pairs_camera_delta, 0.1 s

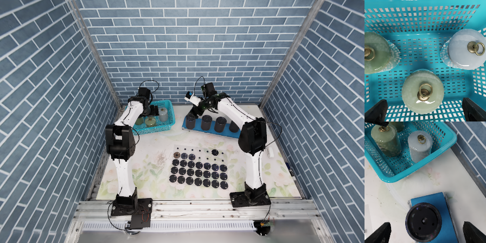R 63 -74 940, -57 18 80, 45 -75 49, 84. L -222 -47 984, -3 20 98, 99 -13 6, 89. Camera 883, -1 -63 -78

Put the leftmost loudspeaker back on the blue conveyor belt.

R: position x=+0 y=+2 z=+3 rotation rx=-0.6 ry=+0.2 rz=+0.1 grip=+1 | L: position x=+0 y=+2 z=+3 rotation rx=-0.3 ry=-0.1 rz=+0.1 grip=+1
